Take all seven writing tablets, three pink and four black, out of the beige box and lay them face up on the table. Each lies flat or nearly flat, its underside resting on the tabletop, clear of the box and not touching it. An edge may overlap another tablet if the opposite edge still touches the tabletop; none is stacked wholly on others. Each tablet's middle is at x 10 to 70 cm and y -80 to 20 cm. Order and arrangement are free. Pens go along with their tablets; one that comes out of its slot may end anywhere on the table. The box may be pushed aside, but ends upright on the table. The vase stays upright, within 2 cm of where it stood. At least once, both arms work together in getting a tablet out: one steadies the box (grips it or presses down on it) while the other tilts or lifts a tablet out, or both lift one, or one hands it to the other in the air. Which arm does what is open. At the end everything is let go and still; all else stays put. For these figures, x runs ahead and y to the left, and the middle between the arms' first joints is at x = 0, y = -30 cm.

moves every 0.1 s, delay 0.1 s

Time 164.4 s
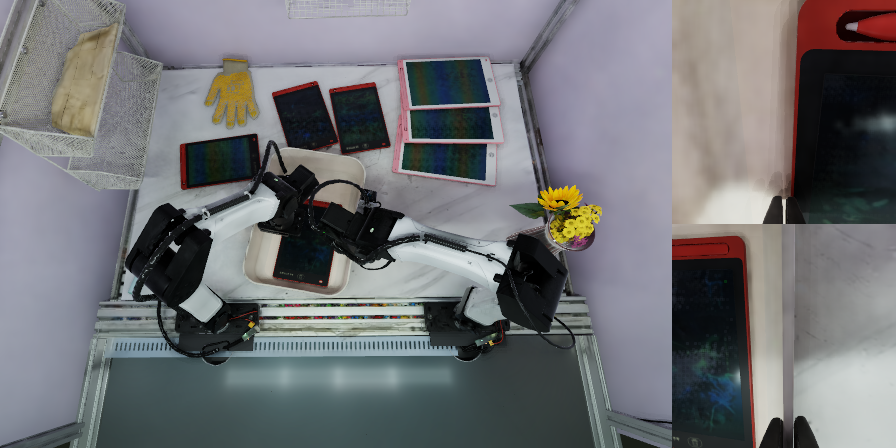C572 R506709308489597522597515482005 L460723320486599503597514483001

R506515505499506497496 L511505493497499497500
R506515506499506497496 L512505493497499496500
R506515505499507497496 L514504494497499496500
R506515505499507497496 L516504494497499495500
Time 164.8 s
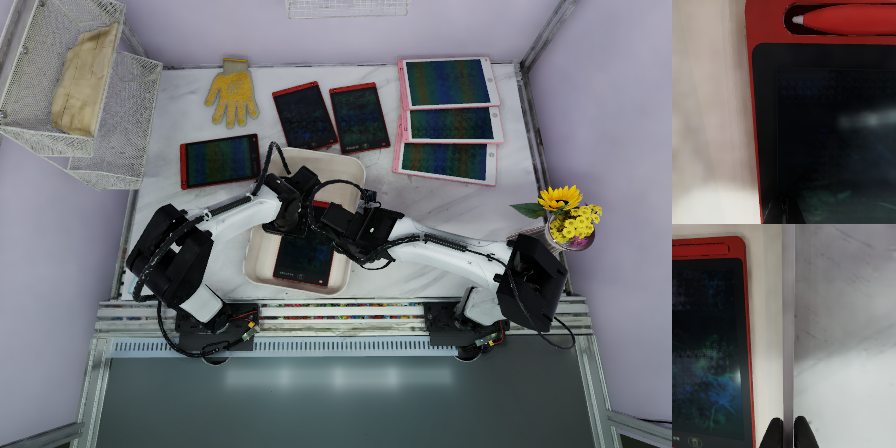C572 R506709308489597522597516482005 L464723319492600502598508482001

R506515506499506497496 L510504496498499497500
R506515506499506497496 L505503498
R506515505499506497496 L499503499
R506515505499506497496 L496503499500499504500
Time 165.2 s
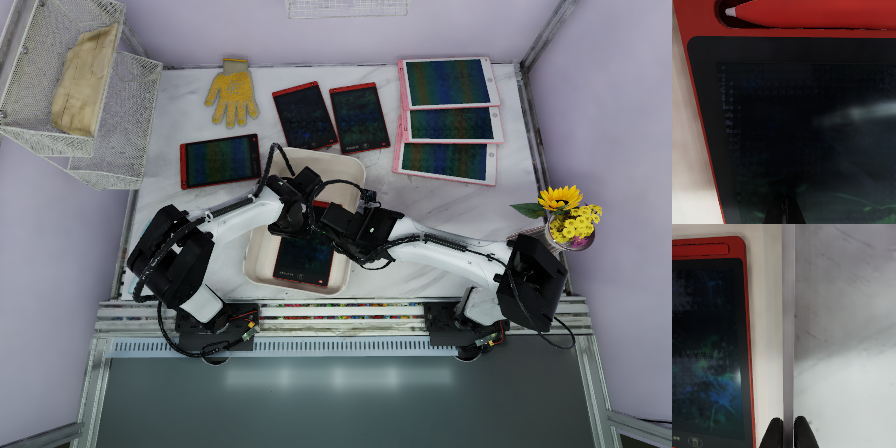C572 R506709308488597522597516482005 L469724318500600500598500482001

R506515505499506497496 L490494500499500498500
R506515506499506497496 L486485501498500493500
R506515505499506497496 L496476509497500486500
R506515505499506497496 L508471516497501483500
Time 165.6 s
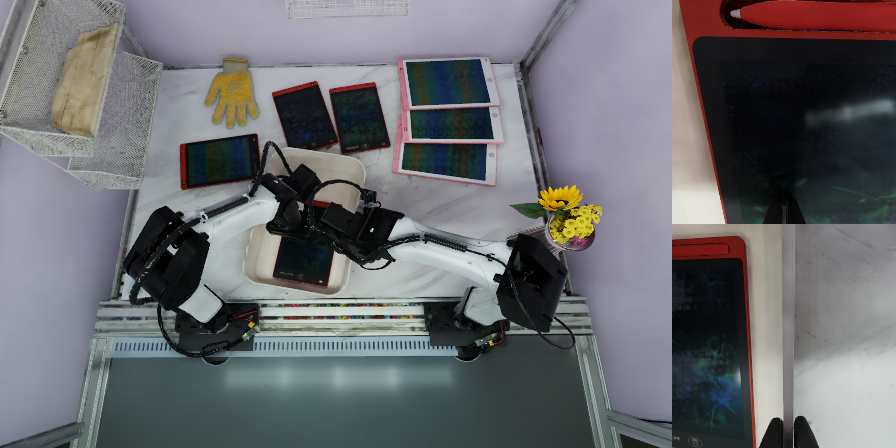C572 R506709308488597522597516482005 L468720319507600499599493485001

R506515505499506497496 L512480511496503487500
R506515505499506497496 L509488505497504493500
R506515505499506497496 L501498497497503498500
R506515506499506497496 L496502495497502501500
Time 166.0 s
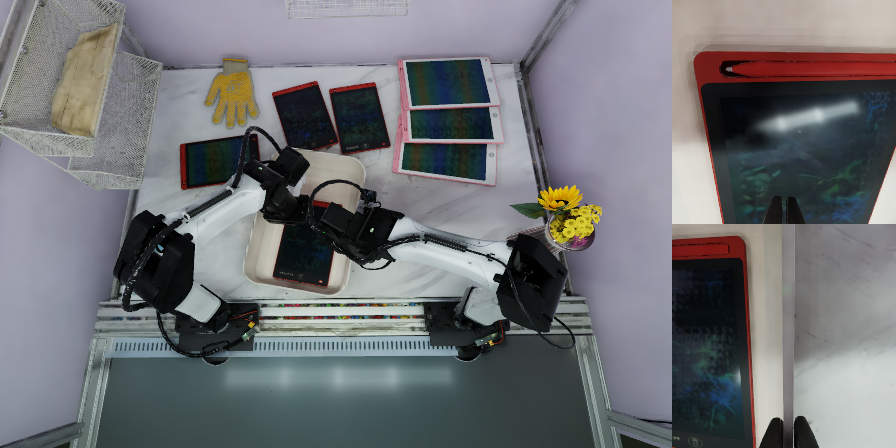C572 R506709308488597522597516482005 L472715323520598499597480484001

R506515505499506497496 L495502497498502502500
R506515505499506497496 L495502498498502502500
R506515506499506497496 L495502499498501502500
R506515506499506497496 L496502500
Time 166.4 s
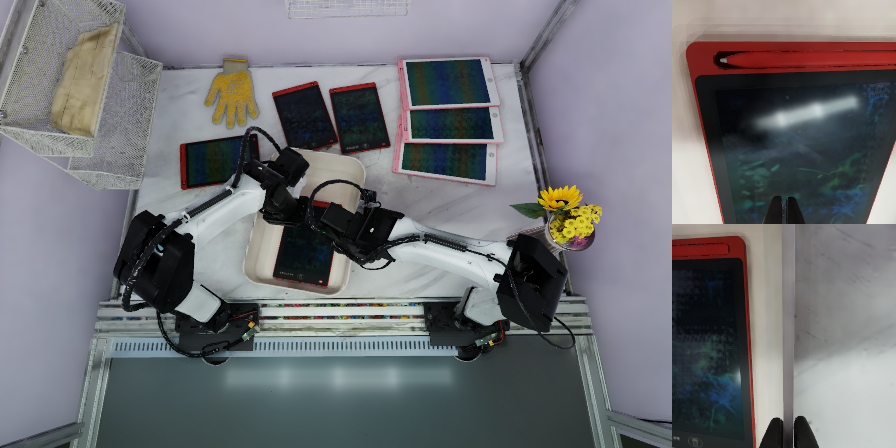C572 R506709308488597522597516482005 L471715322520598496596480483001

R506515505499506497496 L498501501
R506515505499506497496
R506515505499506497496 L501500502
R506515506499506497496 L501500502
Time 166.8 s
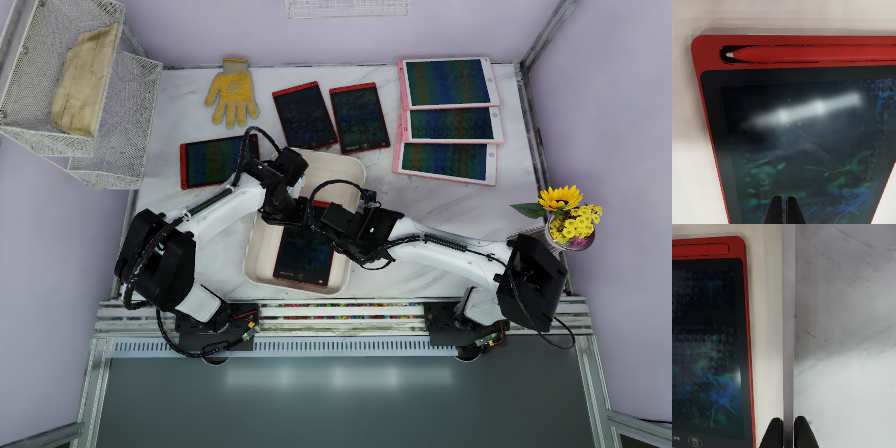C572 R506709308488597522597516482005 L471715322519598495597481483001

R506515506499506497496
R506515505499506497496
R506515505499506497496
R506515505499506497496
R506515505499506497496 L490504504502500505540
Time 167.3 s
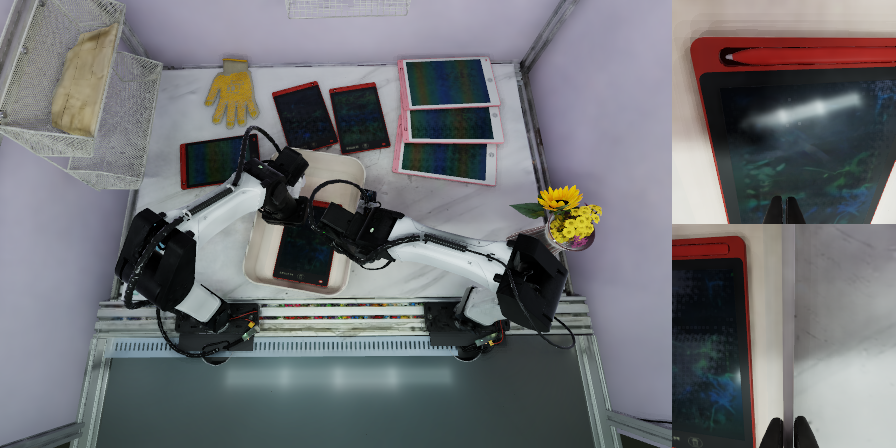C572 R506709308488597522597516482005 L471715322519598495597481483001

R506515506499506497496 L481508506502500509540
R506515505499506497496 L481508506502500509521
R506515505499506497496 L485513504501500507500
R506515506499506497496 L490516500501501505500
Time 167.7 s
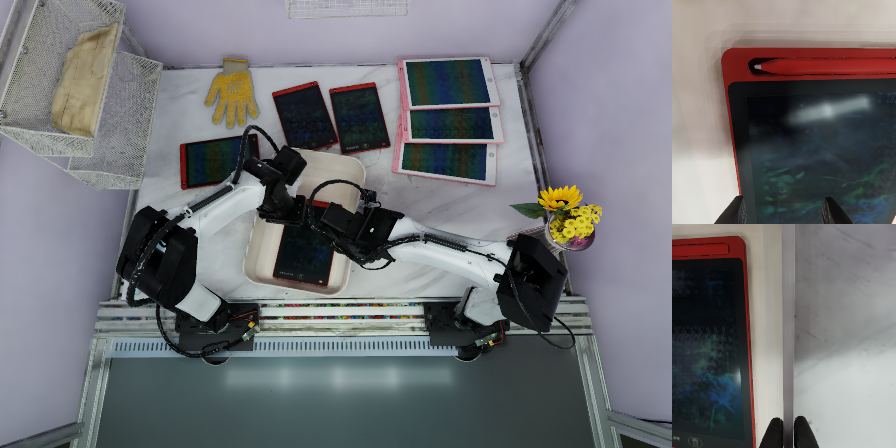C572 R506709308488597522597516482005 L467717324513599497598487483041

R506515506499506497496 L493516499500501503500
R506515505499506497496 L494517497
R506515505499506497496 L496515498
R506515506499506497496 L496515498
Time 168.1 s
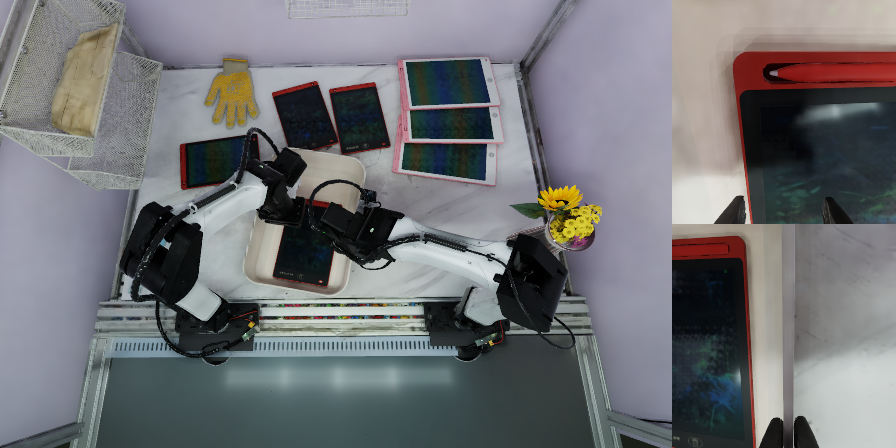C572 R506709308488597522597516482005 L466720324511599496598488483041

R506515506499506497496 L496513497
R506515505499506497496 L496513497
R506515505499506497496 L496513497
R506515506499506497496 L496512497
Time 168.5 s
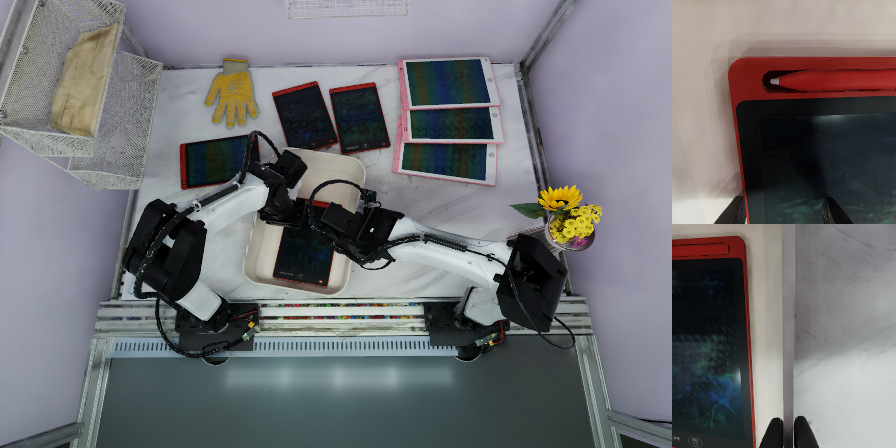C572 R506709308488597522597516482005 L467723324512599497598488483041

R506515506499506497496 L495511496
R506515505499506497496 L495512496
R506515505499506497496 L495512496
R506515505499506497496 L495512496
R506515506499506497496 L495512496
R506515506499506497496 L495512496
R506515505499506497496 L495512496
R506515505499506497496 L495512496
R506515505499506497496 L495512496
R506515506499506497496 L495512496
R506515505499506497496 L494506496
R506515505499506497496 L493500496
R506515505499506497496 L492500497
R507515505499506497496 L491500497
R506515506499506497496 L492502498
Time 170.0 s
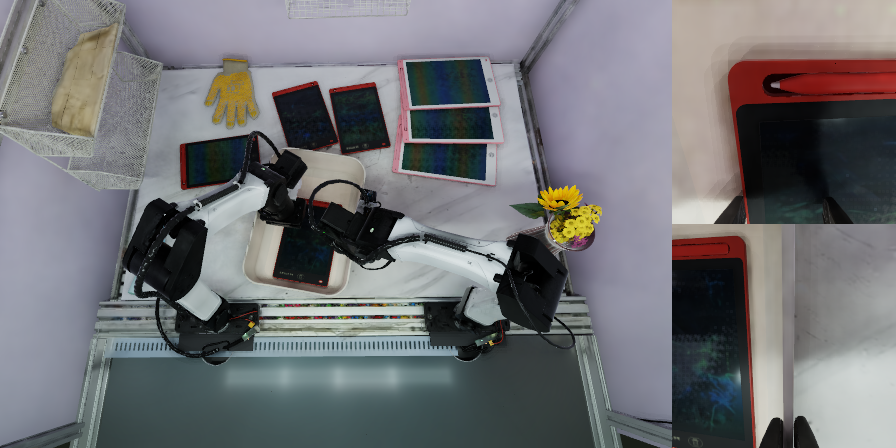C572 R506709308488597522597516482005 L466723324512599497598488483041

R506515505499506497496 L494504496
R506515505499506497496 L496506495
R506515505499506497496 L497509495
R506515505499506497496 L496509495
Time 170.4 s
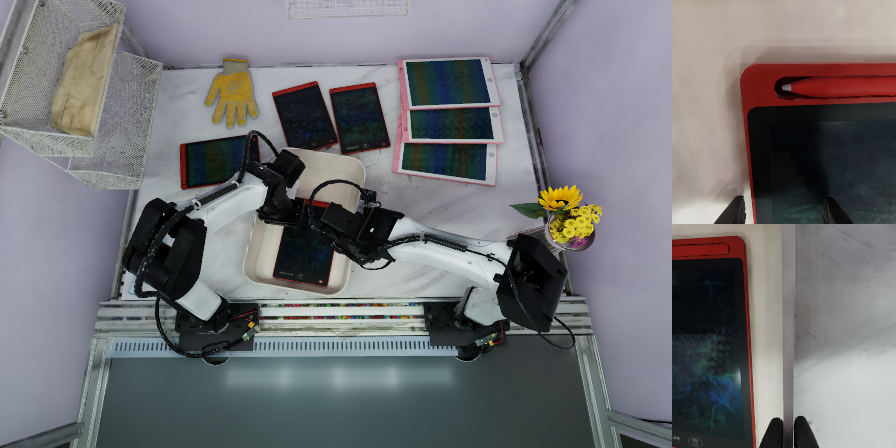C572 R506709308488597522597516482005 L465723324511599497598488483041

R506515505499506497496 L497509495
R506515506499506497496 L497510495
R506515506499506497496 L497509495
R506515505499506497496 L497508495
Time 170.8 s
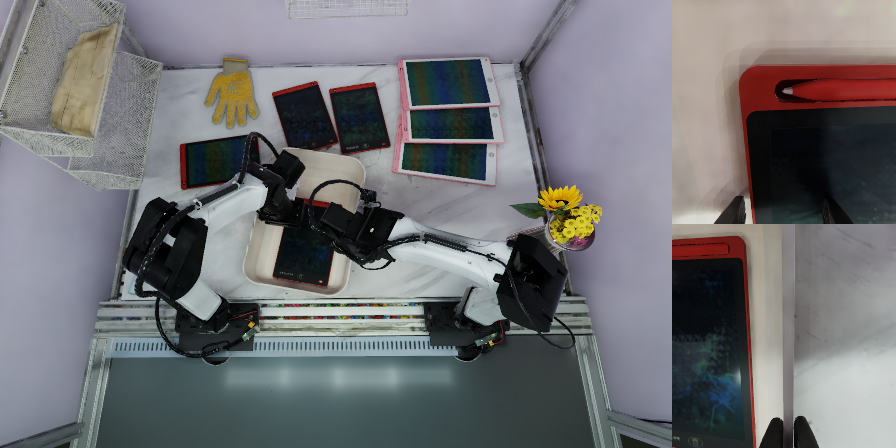C572 R506709308488597522597516482005 L466724325512599497598488483041

R506515505499506497496 L497508495
R507515505499506497496 L497508494
R506515506499506497496 L497508494
R506515505499506497496 L496507495
R506515505499506497496 L496507495
R506515506499506497496 L496507495
R506515506499506497496 L500507493
R506515505499506497496 L504506491499501500500
R506515505499506497496 L507505491499500498500
R506515506499506497496 L511504491498500497500
R506515506499506497496 L516503491498500495500
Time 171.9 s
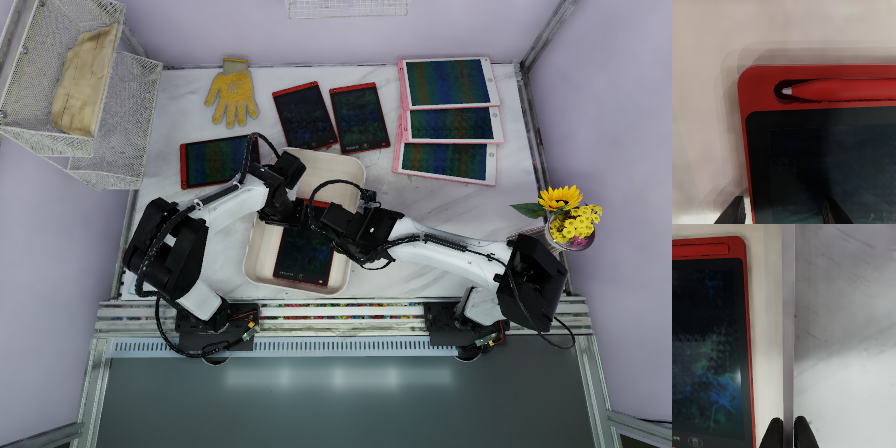C572 R506709308488597522597516482005 L466724325511599498598489483041

R506515505499506497496 L521502490498500493500
R506515505499506497496 L523502489497500491500
R506515505499506497496 L523501490496499490500
R506515506499506497496 L524501490496499489500
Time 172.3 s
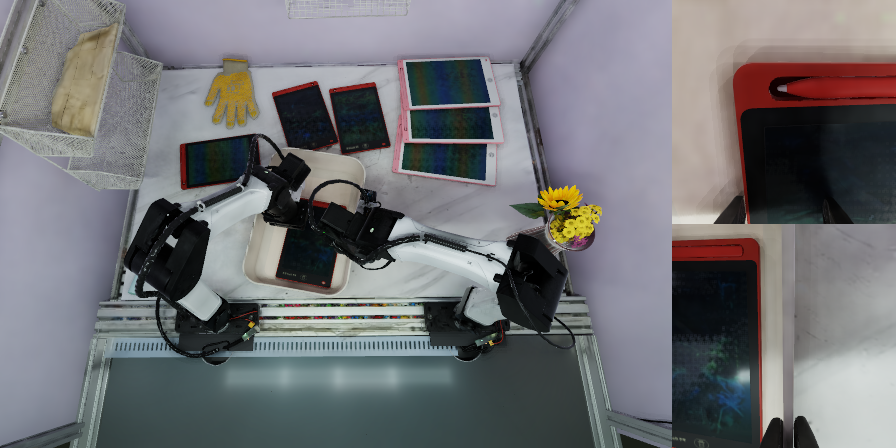C572 R506709308488597522597516482005 L469724324514599498597486482041

R506515506499506497496 L526501489496499489500
R506515505499506497496 L525499489496499488500
R506515505499506497496 L524498489495500488500
R507515505499506497496 L524495490495500486500
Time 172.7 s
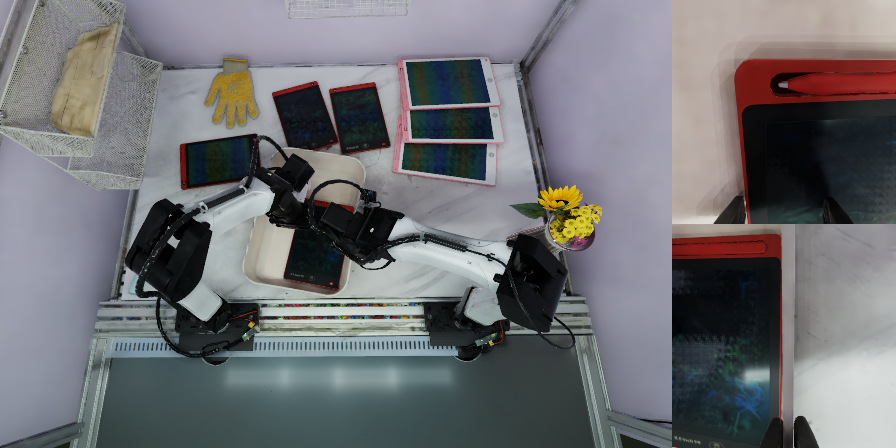C572 R506709308488597522597516482005 L474724323521598497596479483041

R506515506499506497496 L527492489495500484500
R506515505499506497496 L528490489495500483500
R506515505499506497496 L531486489495500480500
R506515505499506497496 L533481489494501475500
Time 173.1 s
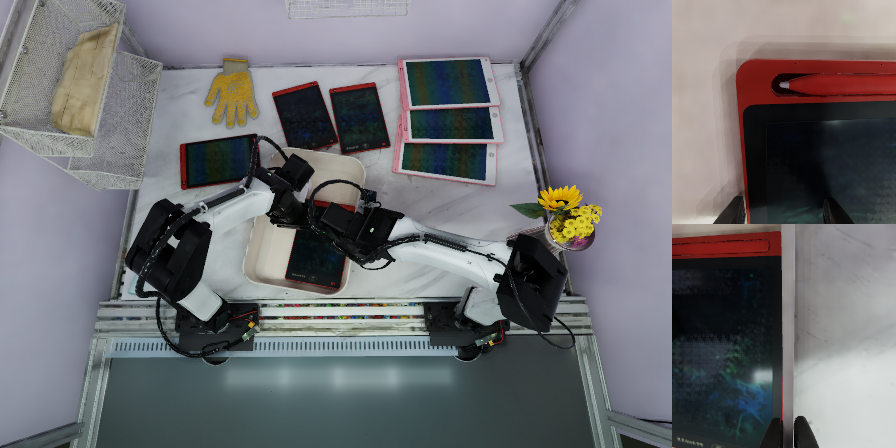C572 R506709308488597522597516482005 L475723323523597496596477484042

R506515505499506497496 L534475488493502471500
R506515505499506497496 L534467488493503466500
R506515505499506497496 L533460488493504463500
R506515505499506497496 L532452488494505460500
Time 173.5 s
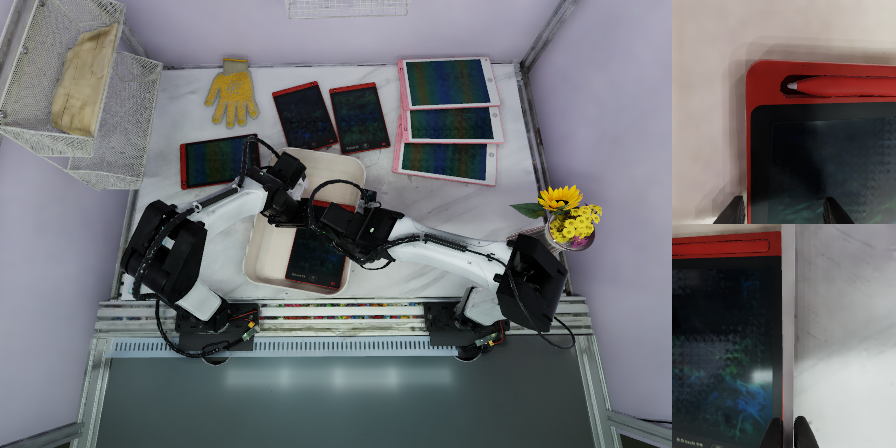C572 R506709308488597522597516482005 L474722323533594494594467489042

R506515505499506497496 L530448488495506459500
R506515505499506497496 L531447487495507459500
R505515505499506497496 L531448486496508459500
R505515505499505497496 L535453485496508463500
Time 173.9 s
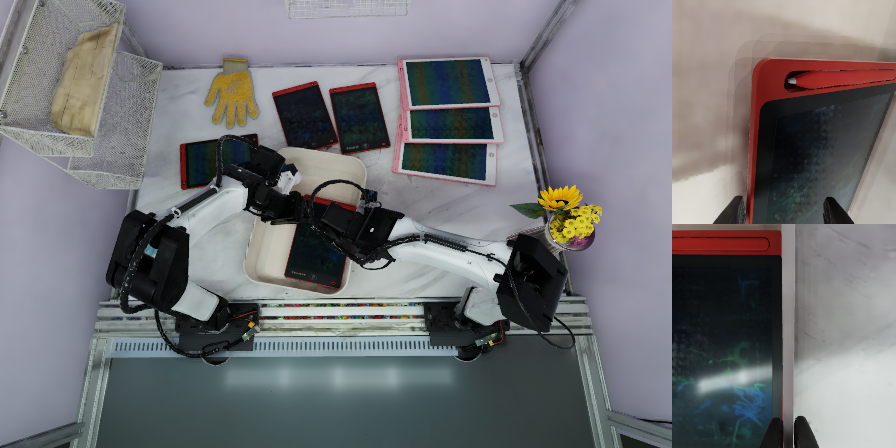C572 R506709308489597522597515481005 L475715324553584493584446493042

R504515505499505497496 L538457484497508467500
R504515505499504498496 L537464484498508473500
R504515505499504498496 L529472487499506481500
R504515505499504498496 L522479490499504487500
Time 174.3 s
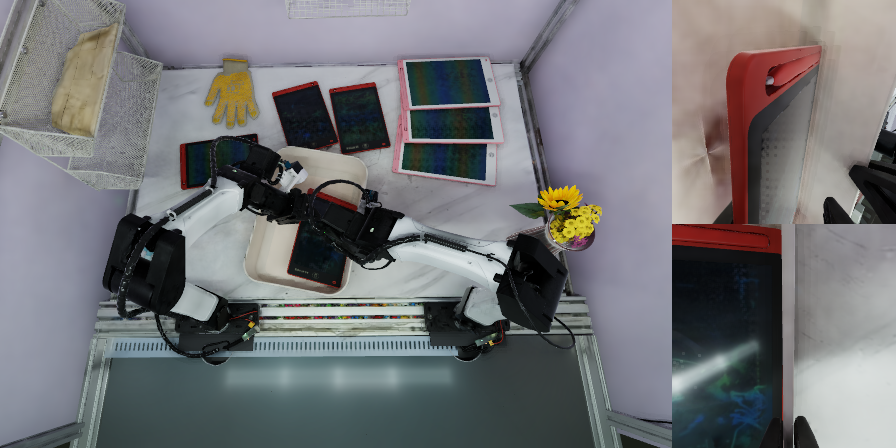C572 R506709308490597522597515481005 L482708322571570487569428492042

R504515505499504498496 L517483492500502490500
R504515505499504498496 L513485494500501491500
R504515505499504498496 L509487495500501493500
R504515505499504498496 L507487495500501493500
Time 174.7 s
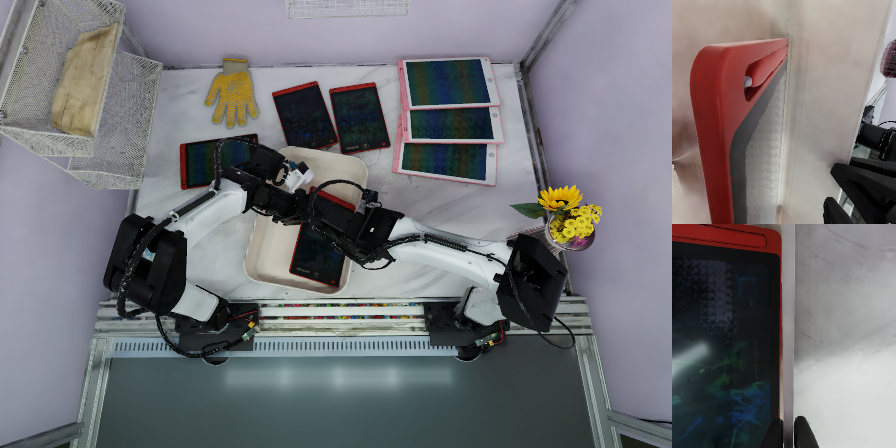C572 R506709308490597522597515481005 L485706321574566486566425492042

R504515505499504498496 L507487495501502494500
R504515505499504498496 L507487495501502494500
R504515505499504498496 L506489495501501495500
R504515505499504498496 L504493496500501496500
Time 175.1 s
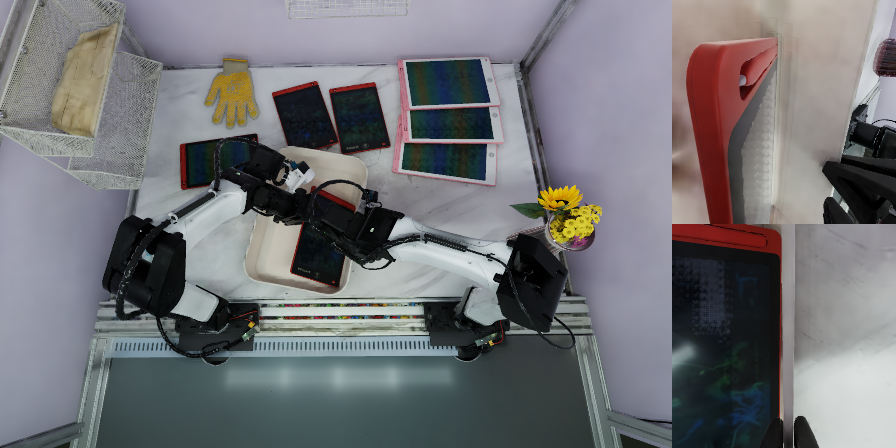C572 R506709308490597522597515481005 L487704320576564486563423491042

R504515505499504498496 L501497498
R504515505499504498496
R504515505499504498496
R504515505499504498496
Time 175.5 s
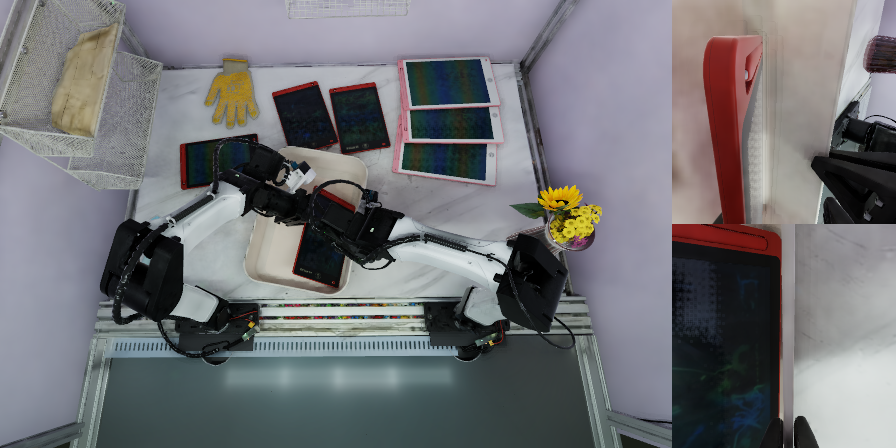C572 R506709308490597522597515481005 L487703319577562485561421491042

R504515505499504498496
R504515505499504498496 L497504501500500501460
R504515505499504498496 L495507501500500501460
R504515505499504498496 L495508500500500501481
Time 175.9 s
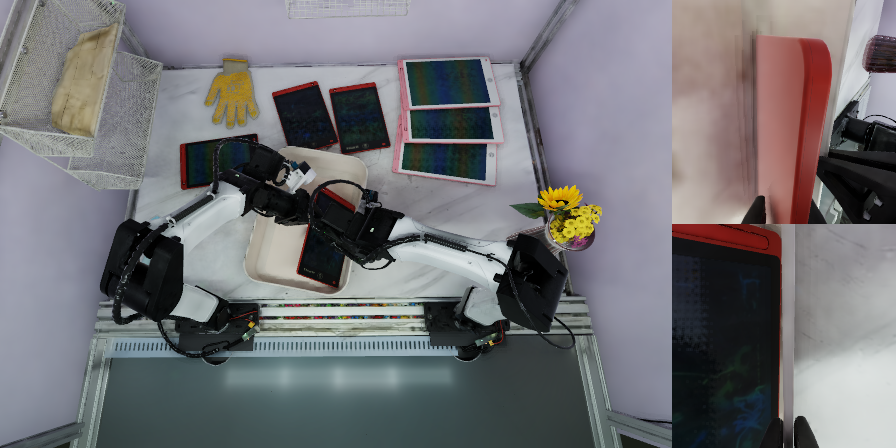C572 R507709308490597522597514481005 L486703320577563487562422490012

R501515505499505499496 L501504495498502498500
R501515505499504499496 L501504497
R501515505499504499496 L501503497
R501515505499504499496 L500501498
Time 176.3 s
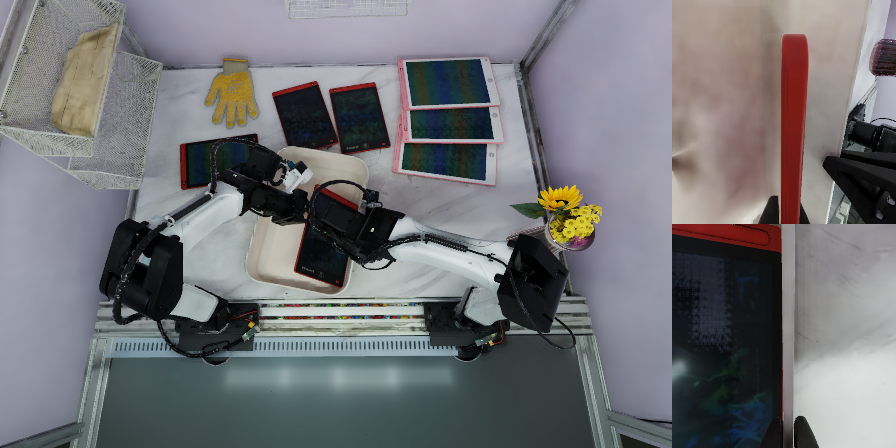C572 R507709308490597522597514481005 L485704320576563487562423490005

R501515505499504499496 L498500498
R501515505499504499496 L494497499
R501515505499504499496 L491493498
R501515506499505499496 L484483501
R501515505499504499496 L480473505
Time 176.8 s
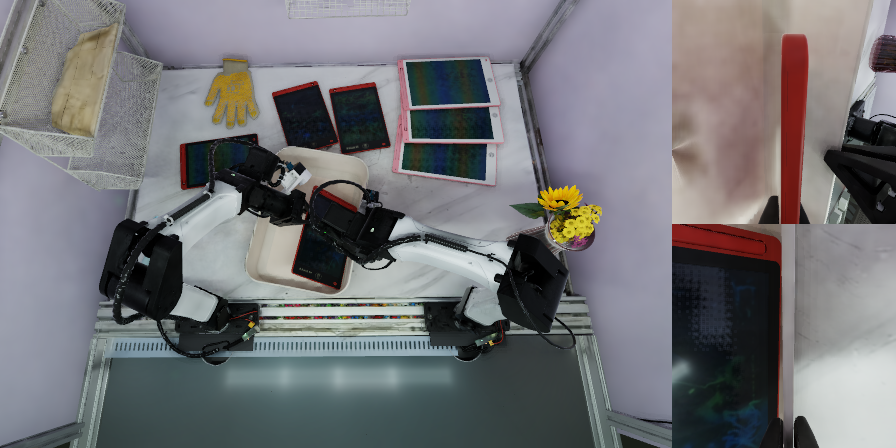C572 R507709308490597522597514481005 L484704319576563485562422491005

R501515505499504499496 L476457507
R501515505499504499496 L473446505
R501515505499504499496 L473436498500499497496
R501515505499504499496 L474431491499496495496
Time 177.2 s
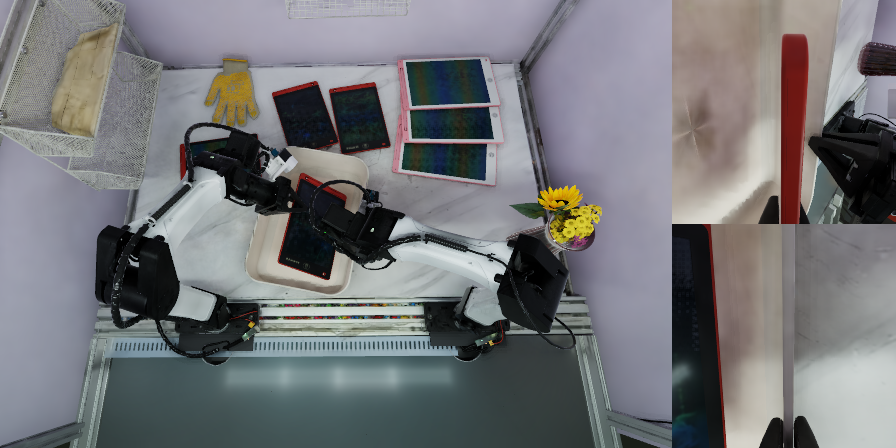C572 R507709308490597522597514481005 L476692324577563488562422490005

R501515505499504499496 L471433486498490493496
R501515505499504499496 L468436486498486492496
R501515505499504499496 L469449490498482493496
R501515505499504499496 L472459495499480493496
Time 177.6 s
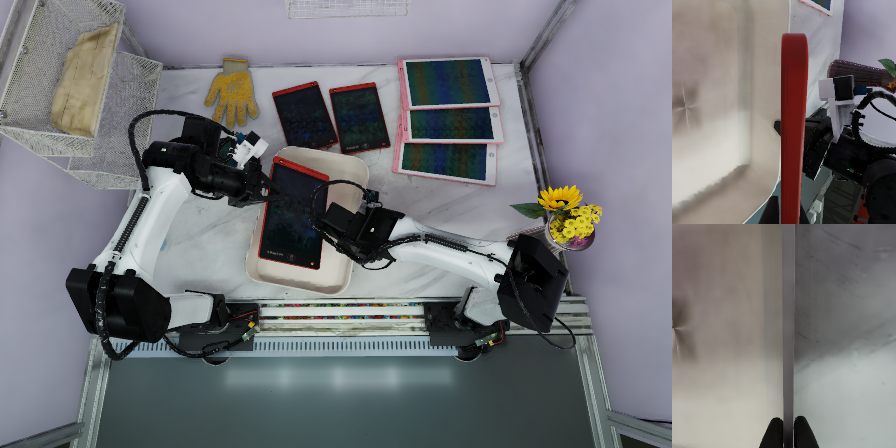C572 R507709308490597522597514481005 L466673324581558500558419495005

R501515505499504499496 L476473499499478493496
R501515505499504499496 L477482503500477493496
R501515505499504499496 L479493506500476493496
R501515505499504499496 L479497511502475493496
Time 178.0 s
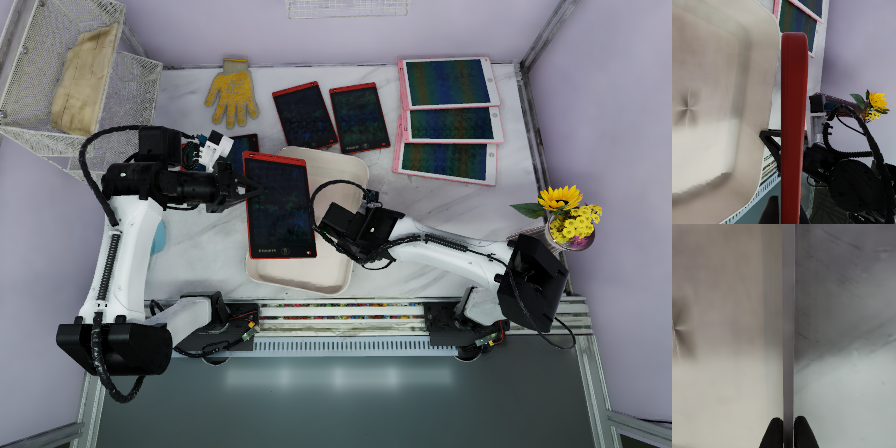C572 R507709308490597522597514481005 L458665323582553521553416506005

R501515505499504499496 L479500515503475493496
R501515505499504499496 L479500518505474494496
R501515505499504499496 L478501521506474495496
R501515505499504499496 L477502522507473495496
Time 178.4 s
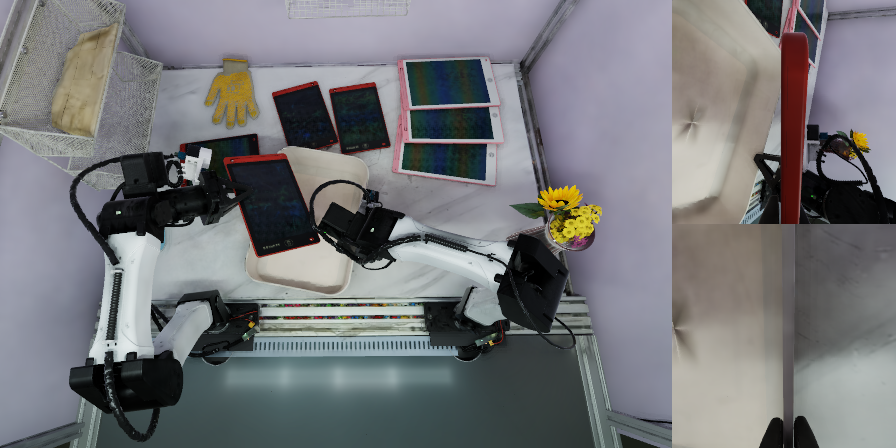C572 R507709308490597522597514480005 L452667323578548541545412518005

R501515505499504499496 L474503525508472496496
R501515505499504499496 L472504526508471496496
R501515505499504499496 L470503527509470496496
R501515505499504499496 L468502527510470496496
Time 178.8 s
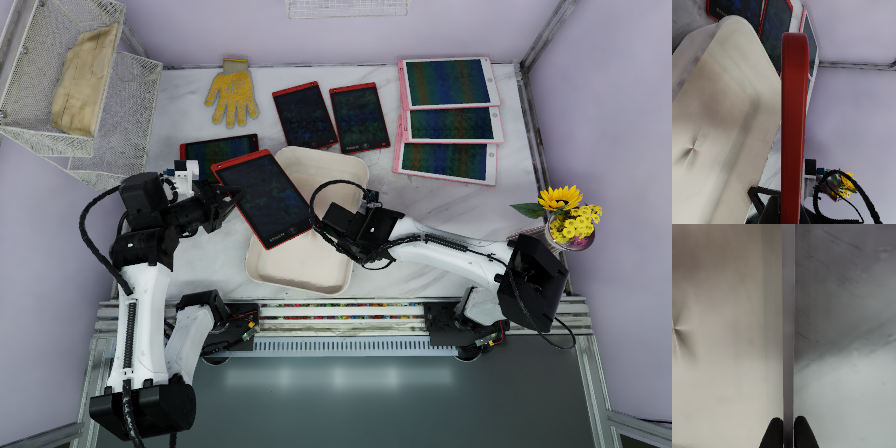C572 R507709308490597522597514480005 L447672326568543559534410525005

R501515505499504499496 L466501527511469496496
R501515505499504499496 L465500527512469496496
R501515505499504499496 L462500527513468496496
R501515505499504499496 L460498526513468496496
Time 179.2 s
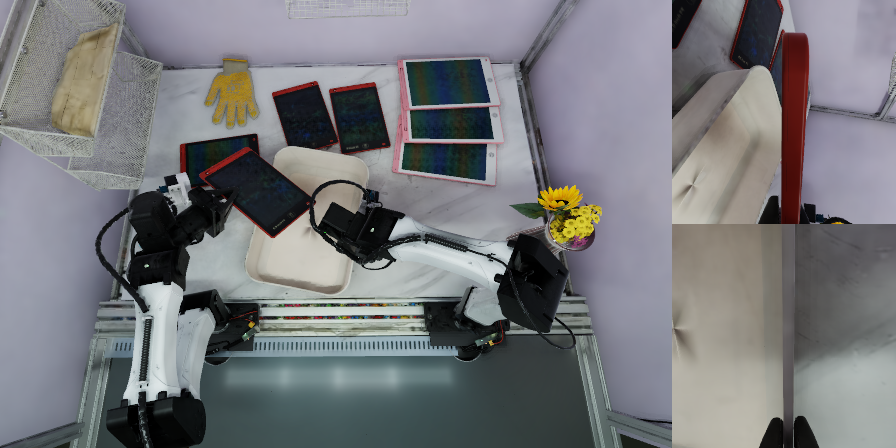C572 R507709308490597522597514480005 L440679329553538576523407530005

R501515505499504499496 L455498527514468495496
R501515505499504499496 L451496527515467495496
R501515505499504499496 L447496527514470496496
R501515505499504499496 L446493526514473498496
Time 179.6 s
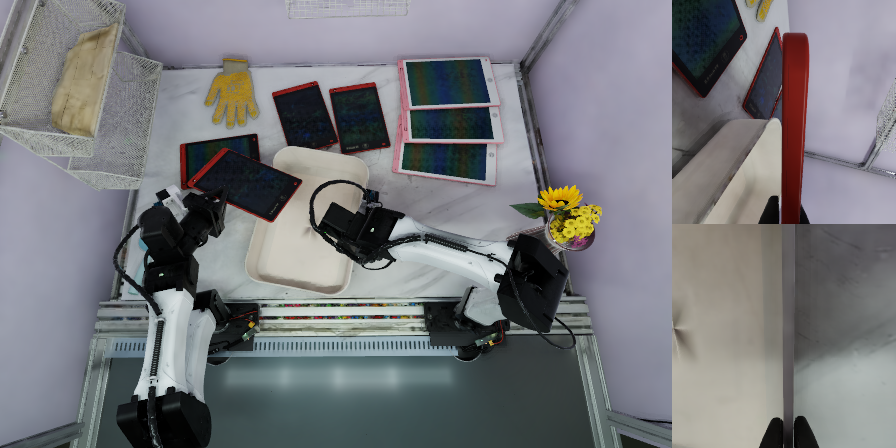C572 R507709308490597522597514480005 L430688334532532589508405532005

R501515505499504499496 L452488524513478499496
R501515505499504499496 L454489517512485502496
R501515505499504499496 L455492511511491503496
R501515505499504499496 L457500507508494505496
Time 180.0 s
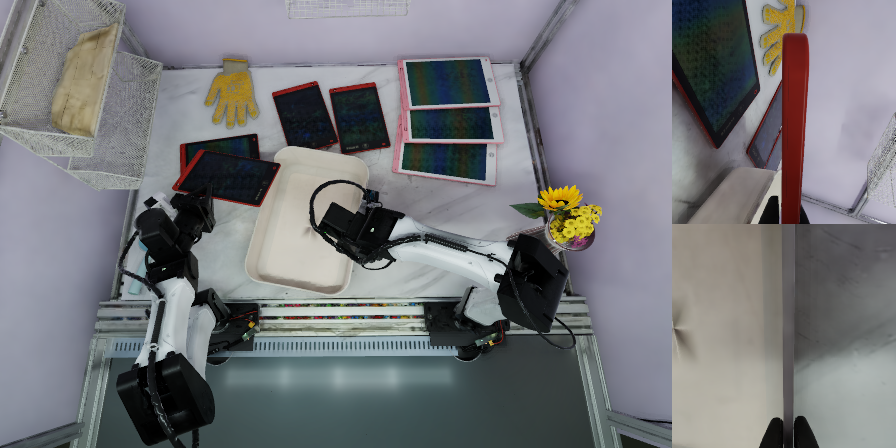C572 R507709308490597522597514480005 L418693338518532593498406533005

R501515505499504499496 L467510504505499507496
R501515505499504499496 L482504504505502508496
R501515505499504499496 L489507504504502509496
R501515505499504499496 L494508506503502509496
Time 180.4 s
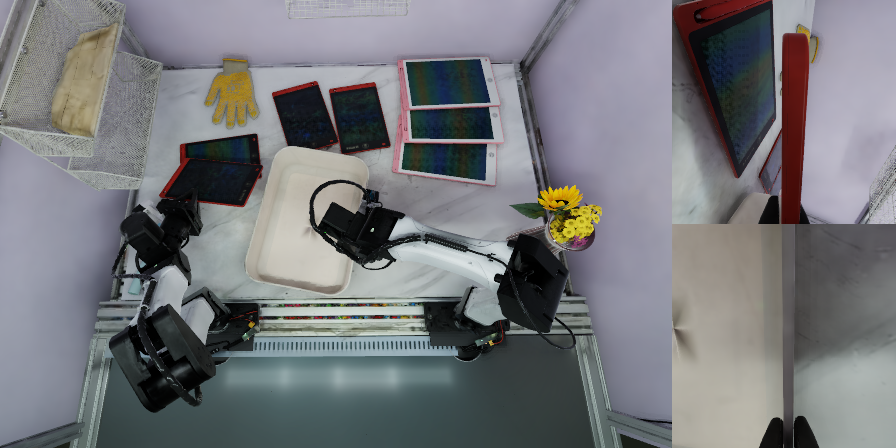C572 R507709308490597522597514480005 L409701338515535592495407536005

R501515505499504499496 L493509505502500509496
R501515505499504499496 L492509505501499508496
R501515505499504499496 L491505506502499509496
R501515505499504499496 L490505507502498508496
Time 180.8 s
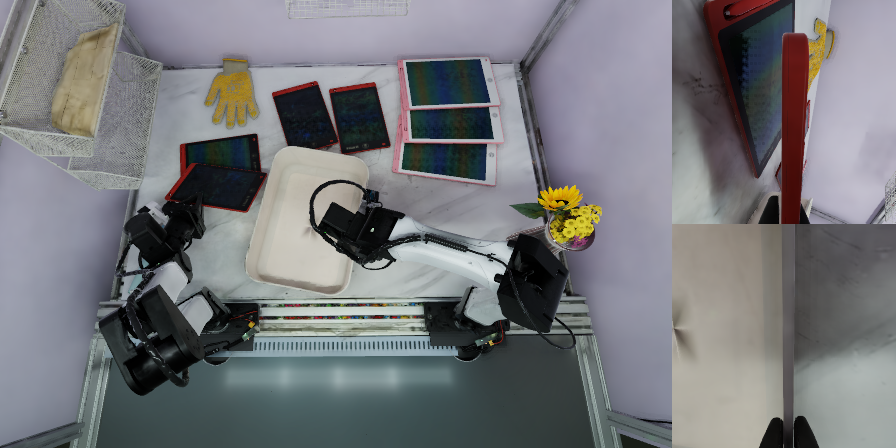C572 R507709308490597522597514480005 L409707338518539590498409540005

R501515505499504499496 L490505506502497508496
R501515505499504499496 L490500506504497508496
R501515505499504499496 L490498506504497508496
R501515505499504499496 L490498506504497508496
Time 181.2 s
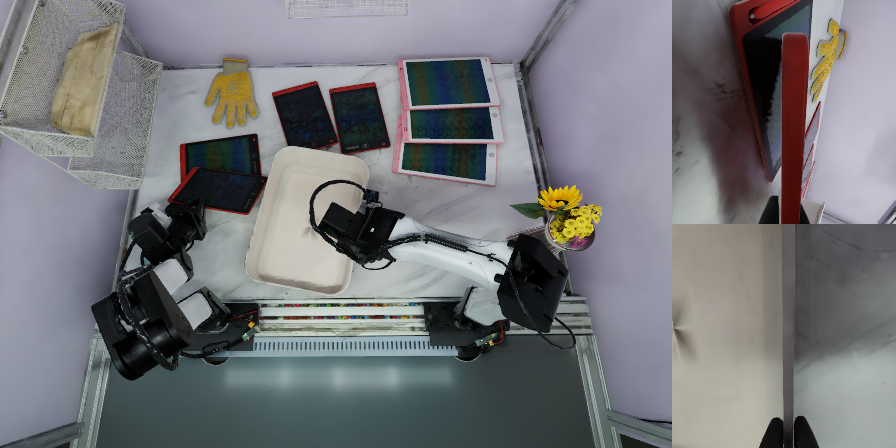C572 R507709308490597522597514480005 L409711338518541589499409542005

R501515505499504499496 L490500506504497507496
R501515505499504499496 L490502505503497507496
R501515505499504499496 L491504505502497506496
R501515505499504499496 L492503503501496505496
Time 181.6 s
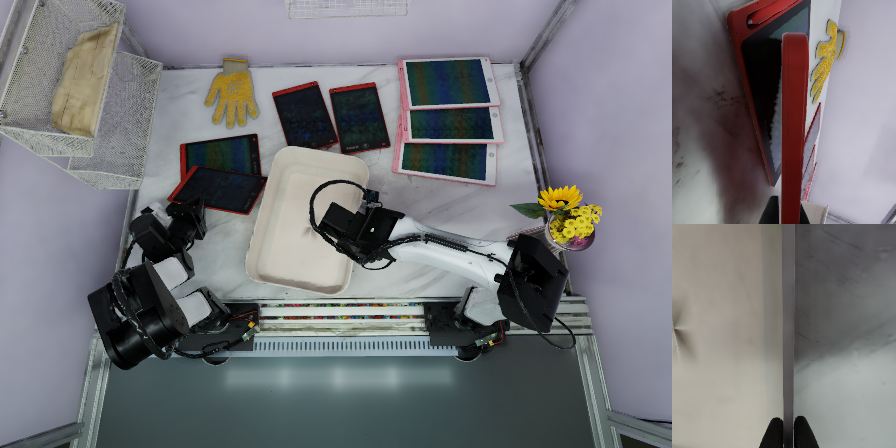C572 R507709308490597522597514480005 L409712338517540590502409541005

R501515505499504499496 L492502503501496504496
R501515505499504499496 L493501502501496504496
R501515505499504499496 L492501502500496504496
R501515505499504499496 L492501502500496504496
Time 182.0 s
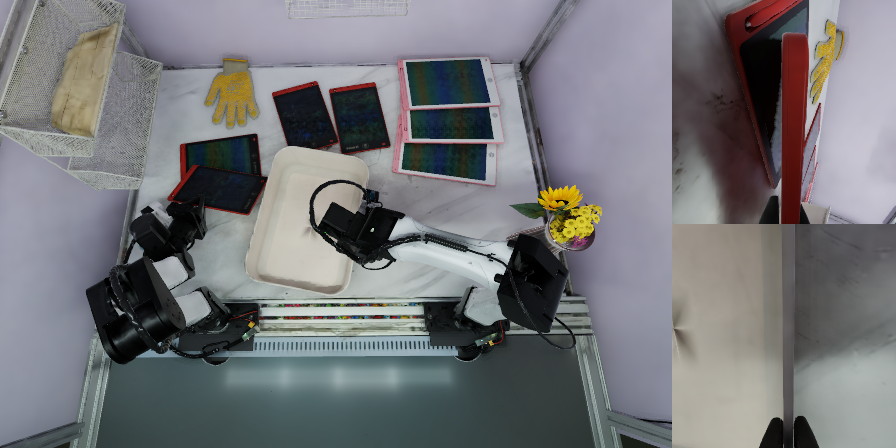C572 R507709308490597522597514480005 L409712339517540590502408540005

R501515505499504499496 L492501502500496503496
R501515505499504499496 L493501501500496503496
R501515505499504499496 L494501501500497502496
R501515505499504499496 L496500500
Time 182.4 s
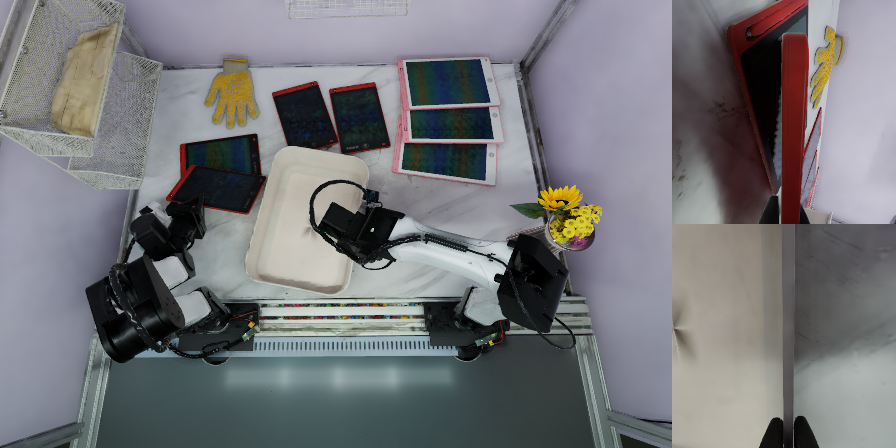C572 R507709308490597522597514480005 L408712339514540590503409540005

R501515505499504499496
R501515505499504499496
R501515505499504499496
R501515505499504499496
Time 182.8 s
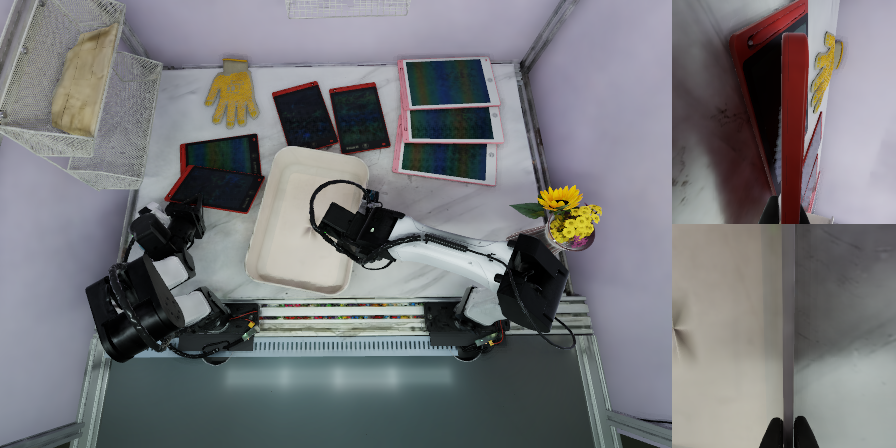C572 R507709308490597522597514480005 L407712339513541591504409540005

R501515505499504499496
R500507503500502499531 L501503498495501501530
R499500501501500500531 L501505496490501501530
R500499501501500500521 L500509495484500502521
R500497502 L498511496481501504500
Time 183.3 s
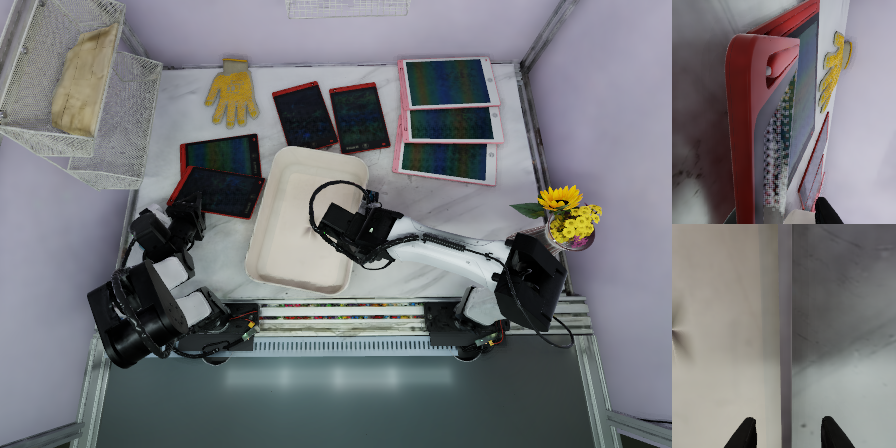C572 R507709308491597522597514480034 L407713338512545588504411545033

R500496503 L499518491477501503500
R500494503 L499524485474500503500
R500486501 L499521476476500503500
R501478499 L498515471479501503500
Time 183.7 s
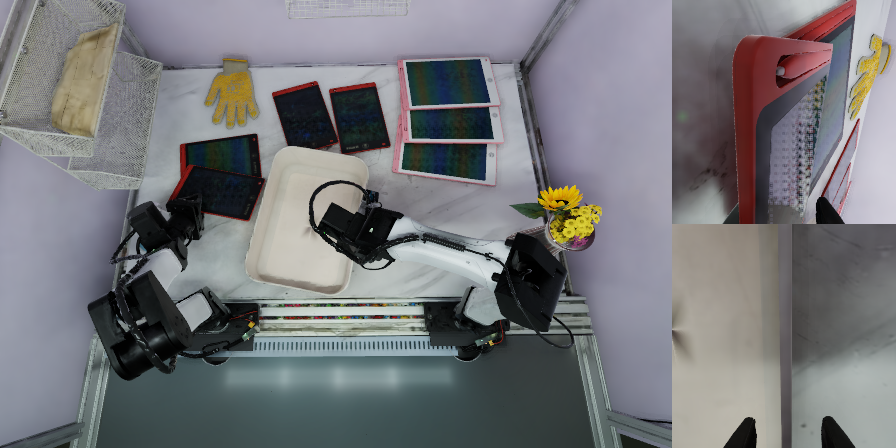C572 R507710307491597522597513480034 L406718336511564576507423563034

R502463496 L498507469485501502500
R500451494502501503500 L497502471489501501500
R501445492502501503500 L498490476492501501500
R505446490 L500479481493502500500
